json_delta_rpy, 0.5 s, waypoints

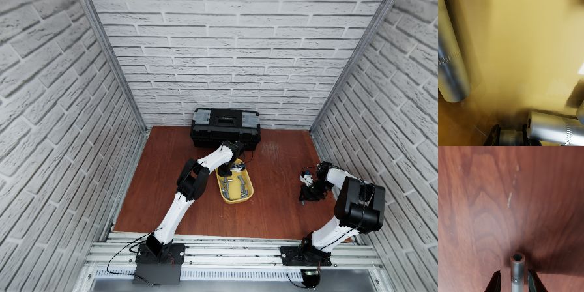R 250 -371 22, -2 18 -98, 0 -98 -18, 24. L 396 51 21, 11 22 -97, -98 -13 -14, 22. Camera -113 66 891, 63 0 -78, 1 -100 1

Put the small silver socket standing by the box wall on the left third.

{"right": {"position": {"x": -1.0, "y": 90.0, "z": 90.0}, "rotation": {"roll": 5.6, "pitch": -10.1, "yaw": -8.2}}, "left": {"position": {"x": 0.1, "y": -10.0, "z": 100.0}, "rotation": {"roll": -0.2, "pitch": -0.6, "yaw": 0.3}, "grip": 0.17}}
